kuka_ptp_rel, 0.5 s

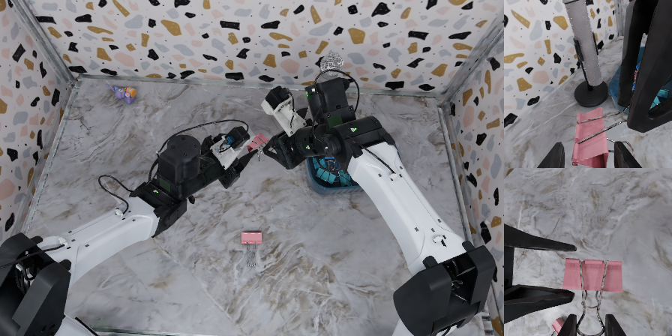R joints 24 109 103 -49 -26 -10, 411 -42 218, 28 61 -74, 71 -65 -27, 20. L joints -31 98 59 23 14 18, 417 10 208, 68 -68 -27, -73 -65 -21, 39. Camera 24 -8 873, 46 1 -89, 6 -100 2

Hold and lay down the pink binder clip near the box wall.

R: GRIP(13.3)
L: PTP_REL {A1 0.00, A2 0.18, A3 0.00, A4 0.19, A5 0.00, A6 0.00}
L: GRIP(12.8)
